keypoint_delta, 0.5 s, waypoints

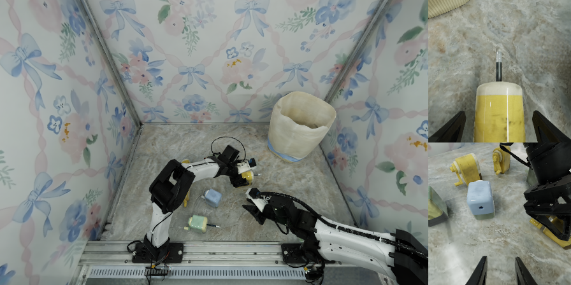R 141 780 293, -69 53 49, 58 0 82, 29. L 151 819 446, 69 72 10, 15 -1 -99, 74. Camera 882, 0 78 63, 100 0 0

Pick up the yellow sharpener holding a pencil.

R500500500497500497503500504 L497507497499501506499501497
